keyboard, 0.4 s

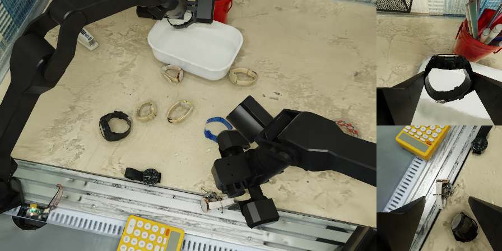R 79 632 182, -43 89 -13, -27 1 96, 69. L -24 601 650, 10 78 61, 99 -2 -14, 66. Camera 710, 0 89 46, 100 0 0

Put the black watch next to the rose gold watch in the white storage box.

R> a22 f51 s7 L> a1 f50 w2 k2 j2 x41
